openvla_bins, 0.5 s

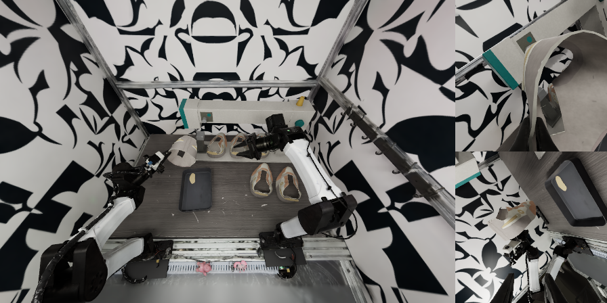R 45 -6 609, -87 22 44, 34 91 23, 29. L -281 7 660, 58 -65 48, 69 71 14, 5. Camera 802, 1 -62 -78

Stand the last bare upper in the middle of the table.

105 123 108 90 111 125 84 169 143 93 162 154 144 0
